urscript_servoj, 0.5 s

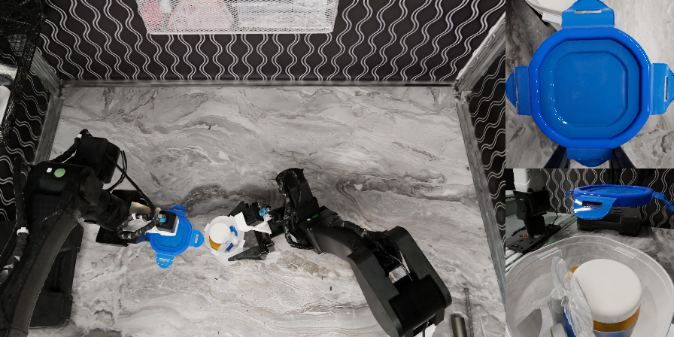R joints 30 120 61 20 -76 -37, 281 48 92, -33 93 -14, 94 33 -1, 77. L joints -8 94 85 -81 20 92, 280 207 168, -4 -34 -94, -99 16 -1, 33. Camera 79 -23 911, 41 2 -91, 1 -100 -2
servoj([0.5282, 2.0974, 1.0680, 0.3547, -1.3274, -0.6520]) # right
rq_move(45) # right
servoj([-0.1310, 1.6339, 1.4786, -1.4075, 0.3539, 1.6014]) # left
rq_move(165) # left

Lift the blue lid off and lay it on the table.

rq_move(156) # right
servoj([-0.1167, 1.6047, 1.4528, -1.4122, 0.3555, 1.6118]) # left
rq_move(208) # left
